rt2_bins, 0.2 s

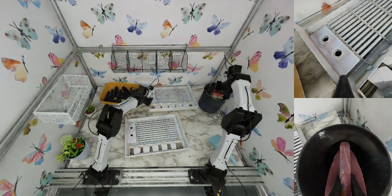R 508 -494 206, 47 -21 -86, -37 -93 2, 17. L 528 18 71, 56 -44 -71, -62 -79 0, 0. Camera -53 42 802, 63 0 -77, -1 -100 0

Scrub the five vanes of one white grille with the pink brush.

0 133 127 106 131 136 127 255 127 128 128 128 128 128 255
